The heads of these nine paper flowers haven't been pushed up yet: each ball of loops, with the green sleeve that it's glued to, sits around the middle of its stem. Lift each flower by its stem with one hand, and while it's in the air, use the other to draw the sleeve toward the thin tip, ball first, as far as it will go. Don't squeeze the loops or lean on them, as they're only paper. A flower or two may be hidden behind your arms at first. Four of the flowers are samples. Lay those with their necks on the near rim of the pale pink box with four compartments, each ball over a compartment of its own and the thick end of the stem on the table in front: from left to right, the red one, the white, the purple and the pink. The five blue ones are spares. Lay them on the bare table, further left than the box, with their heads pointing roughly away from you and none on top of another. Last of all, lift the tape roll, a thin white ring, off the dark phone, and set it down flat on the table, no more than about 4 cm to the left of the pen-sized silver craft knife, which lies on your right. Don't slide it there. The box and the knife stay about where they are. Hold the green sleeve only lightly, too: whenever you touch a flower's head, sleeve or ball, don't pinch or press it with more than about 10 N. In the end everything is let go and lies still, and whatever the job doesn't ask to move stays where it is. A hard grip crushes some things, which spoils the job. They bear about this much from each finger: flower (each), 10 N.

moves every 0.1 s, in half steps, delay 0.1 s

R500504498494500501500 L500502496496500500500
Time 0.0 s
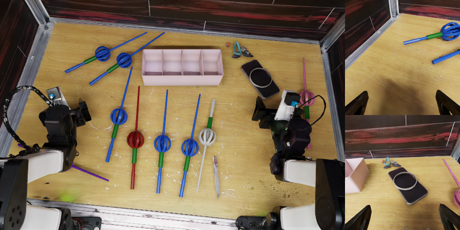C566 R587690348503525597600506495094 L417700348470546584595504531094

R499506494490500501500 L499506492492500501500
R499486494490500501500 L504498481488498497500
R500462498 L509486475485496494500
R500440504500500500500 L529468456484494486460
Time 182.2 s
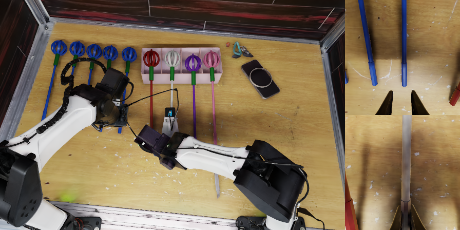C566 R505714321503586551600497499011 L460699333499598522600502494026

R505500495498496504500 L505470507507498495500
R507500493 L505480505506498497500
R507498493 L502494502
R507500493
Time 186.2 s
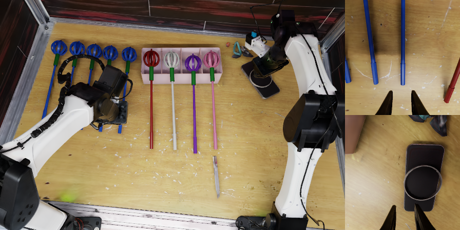C566 R580696374493599514587499550026 L461695334501597526600500496026

R493518509
R495518509
R495518509
R495518511
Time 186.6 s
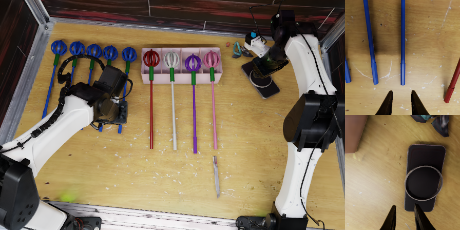C566 R580696374493599514586499550026 L461695334501597526600500496026

R495516511
R497512508
R498504504
hold
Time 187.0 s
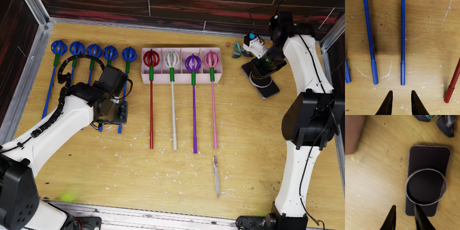C566 R580698375491599513586501550026 L461695334501597526600500496026

R500496502
R500496502
R500496502
hold
hold
R500496502
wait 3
R501504508504500500500
R502512514508500499500
R502530514506500499500
R501550508
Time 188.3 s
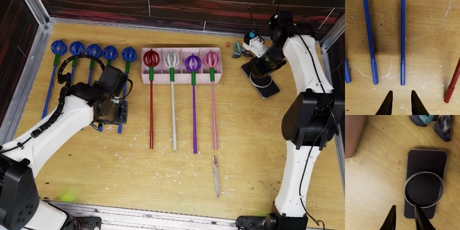C566 R580699377491598515586500550026 L461695334501597526600500495026

R500560500
R500566498498500500500
R501560494496500500500
R499546494496500500500
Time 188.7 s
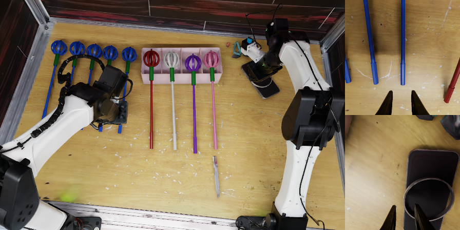C566 R580707377491598515586500550026 L461695334501597526600500495026

R499538494
R499534490494500499500
R501530488492500499500
R500530486492500499500
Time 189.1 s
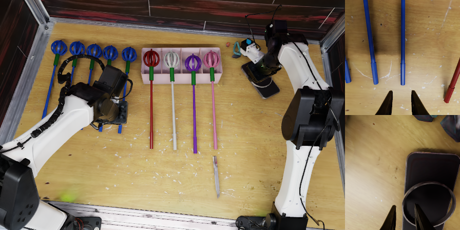C566 R580708378491598517586499550026 L461695334501597526600500495026

R500530484492500499500
R500530484492500499500
R500526486492500499500
R499516494
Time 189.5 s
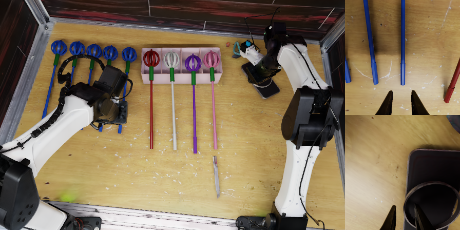C566 R580711377491599514586500550026 L461695334501597526600500495026

R500506498
hold
hold
R500498498500500500473
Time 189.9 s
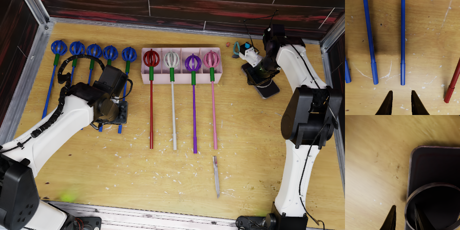C566 R580712376491599514586501550026 L461695334501597526600500495026

R500498498500500500473
R500498498500500500490
hold
hold
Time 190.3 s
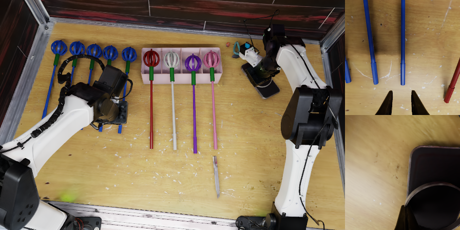C566 R580712376492599514586501550002 L461695334501597526600500495026

hold
R499494494498500500498
R499490488496500500498
R499474488
R497456488496504500498
R487430477498508500498
R477408475504514500498
R454396451508520499498
R437386429510524499498
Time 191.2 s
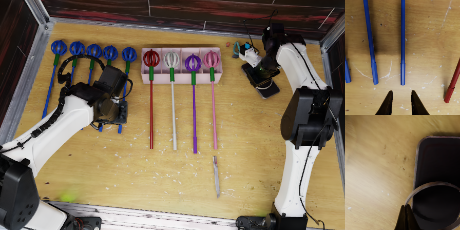C566 R578708372492599509588502548002 L461695334501597526600500495026

R419400397508526499498
R412418386508528499498
R408440376506526499498
R409450380508526501498
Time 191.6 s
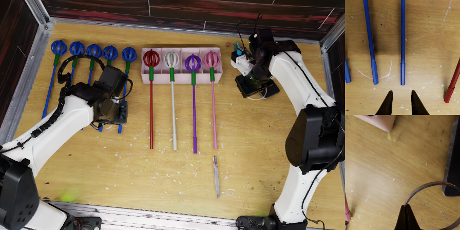C566 R562695350495600507591502541002 L461695334501597526600500495026

R409460384512522501498
R407466384514520502498
R406476387514516502498
R404484391515514504498
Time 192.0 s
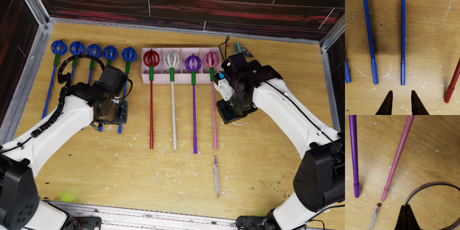C566 R548693330496600507592501539002 L461695334501597526600500495026

R404496393515508506498
R404506393515506508498
R403518395515502510498
R401528401516498514498
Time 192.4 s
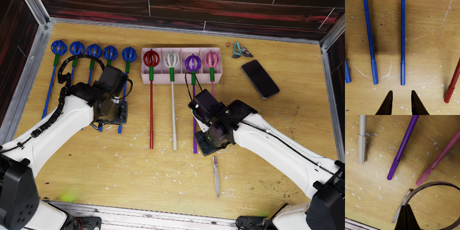C566 R532695307496600509590499544002 L461695334501597526600500495026

R413538416516498512498
R423544429514498512498
R444540456511500511498
R459540475509502509498
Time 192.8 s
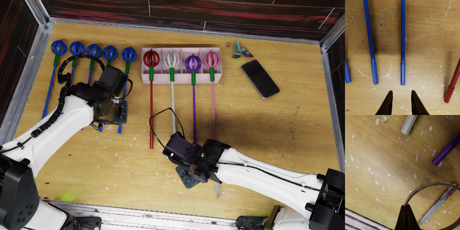C566 R520703289494599510585499552002 L461695334501597526600500495026

R477530495507506507498
R487518506507506505498
R487504512507506505498
R489498511507506505498
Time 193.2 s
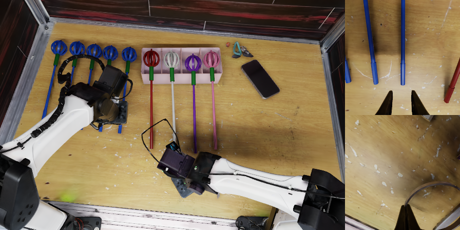C566 R518709286494599511585500553002 L461695334501597526600500495026

R491496511506504503498
R493496509506504503498
R493496509506504503498
R493496509506504503498
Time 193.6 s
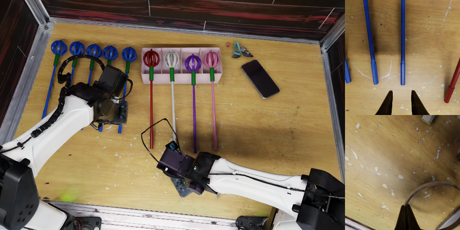C566 R517709286493599512585500552002 L461695334501597526600500495026

R495496507504502503498
R497496504
hold
hold
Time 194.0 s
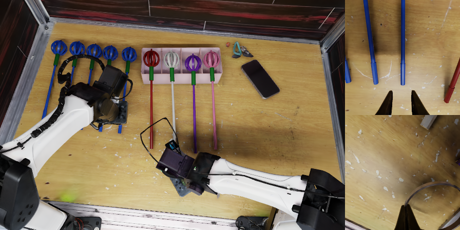C566 R516709287492599514586500551002 L461695334501597526600500495026

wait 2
R494508503502500504498
R491518505503500506498
R494528503500500502498
R500534500
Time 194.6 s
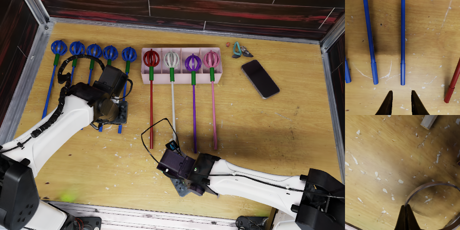C566 R516710287491599515586500551002 L461695334501597526600500495026

R500528500
R502522500
R496512502
R496510500
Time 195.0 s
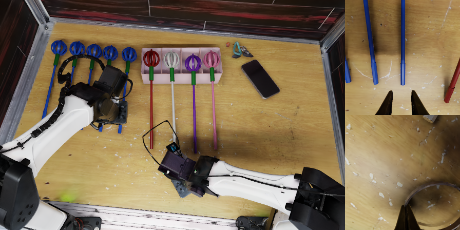C566 R517713287491598515586500551002 L461695334501597526600500495026

R500510500498500496520
R502508500498500496520
R509498495495500493515
R517486492495500489500
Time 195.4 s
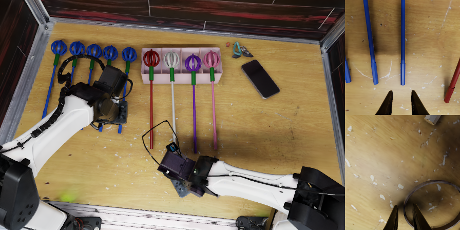C566 R516714287491598515586500551021 L461695334501597526600500495026

R517460492495500489500
R511432495497500492500
R498410500500500500500
R494398503
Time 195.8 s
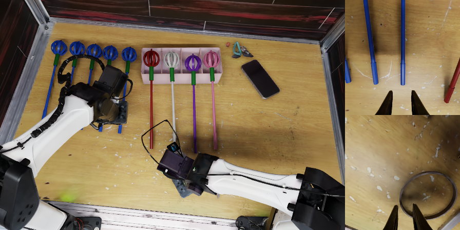C566 R518710286495599513586498551021 L461695334501597526600500495026

R492414503502500504500
R494434503500500504500
R502462498
R504476498
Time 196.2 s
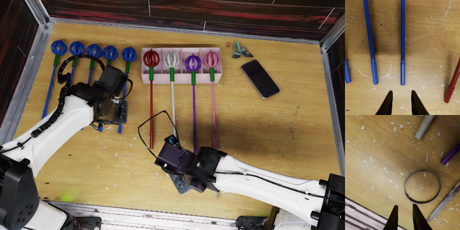C566 R516698288492599515586500551021 L461695334501597526600500495026

R502482498
R498482500
R496480500
R496480500
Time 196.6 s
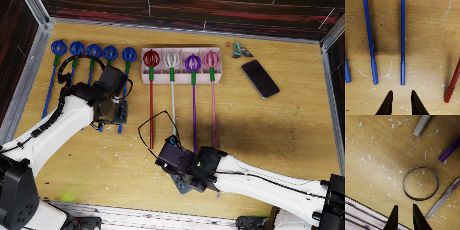C566 R517698287493599514586499551021 L461695334501597526600500495026

R494482503
R494488501
R498496500
hold
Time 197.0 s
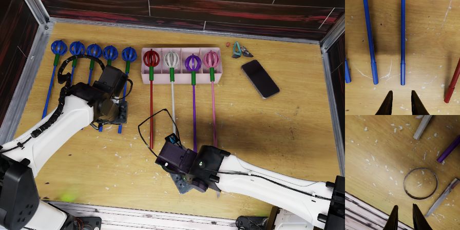C566 R516695287492599515586500551021 L461695334501597526600500495026

hold
hold
hold
hold
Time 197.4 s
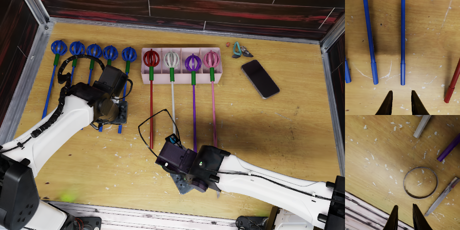C566 R516695287492599514586500551021 L461695334501597526600500495026

hold
hold
hold
hold
